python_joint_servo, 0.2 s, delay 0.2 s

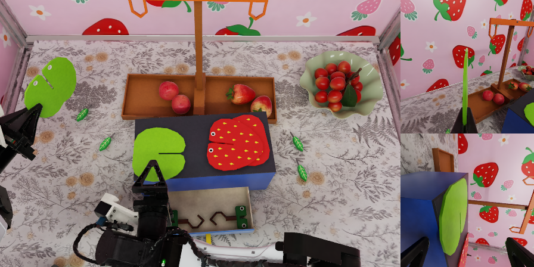R joints 81 113 73 -6 74 -46, 229 97 171, 98 3 -20, 20 1 98, 95. L joints 30 70 30 41 59 -1, 342 336 269, 87 -49 2, -49 -87 0, 3. Camera 5 -6 867, 43 1 -90, 0 -100 -1
right.servo_j([1.408, 1.979, 1.280, -0.102, 1.295, -0.795])
right.gripper.move(0.095)
left.servo_j([0.515, 1.216, 0.524, 0.716, 1.036, -0.021])
left.gripper.move(0.003)

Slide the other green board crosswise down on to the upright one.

right.servo_j([1.409, 1.991, 1.291, -0.093, 1.282, -0.803])
right.gripper.move(0.092)
left.gripper.move(0.000)
